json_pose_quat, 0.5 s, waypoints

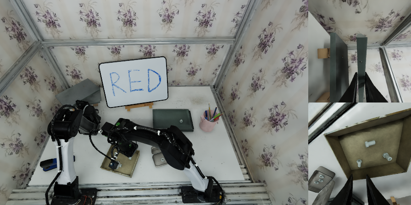R 182 57 75, -1 -1 -100, 50 86 -1, 26. L 500 390 120, 68 73 7, -3 -7 100, 12. Camera -146 -66 863, 65 -2 -76, -2 -100 0
{"right": {"position": [0.182, 0.057, 0.075], "rotation": [0.005, -0.260, -0.966, 0.005], "gripper": 0.026}, "left": {"position": [0.500, 0.390, 0.120], "rotation": [0.261, 0.257, 0.632, 0.683], "gripper": 0.012}}

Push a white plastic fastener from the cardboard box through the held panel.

{"right": {"position": [0.186, 0.053, 0.076], "rotation": [0.000, -0.509, -0.861, 0.001]}, "left": {"gripper": 0.000}}
